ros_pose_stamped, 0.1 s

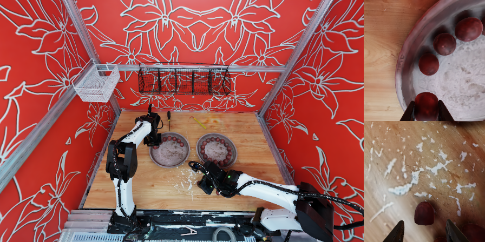R 187 -49 58, 29 37 -88, 79 -61 0, 47. L 402 229 70, 8 -1 -100, 9 -100 2, 29. Camera -92 60 861, 66 0 -75, 1 -100 1
right_pose: {position: {x: 0.1867, y: -0.0488, z: 0.0581}, orientation: {x: -0.869, y: -0.430, z: -0.220, w: 0.107}}
right_gripper: {position: 0.0468}
left_pose: {position: {x: 0.4024, y: 0.2286, z: 0.0695}, orientation: {x: 0.998, y: 0.048, z: 0.041, w: 0.008}}
left_gripper: {position: 0.0286}

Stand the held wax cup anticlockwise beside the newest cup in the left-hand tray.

right_pose: {position: {x: 0.1868, y: -0.0490, z: 0.0580}, orientation: {x: -0.869, y: -0.430, z: -0.220, w: 0.106}}
right_gripper: {position: 0.0466}
left_pose: {position: {x: 0.4024, y: 0.2287, z: 0.0696}, orientation: {x: 0.998, y: 0.049, z: 0.041, w: 0.008}}
left_gripper: {position: 0.0234}
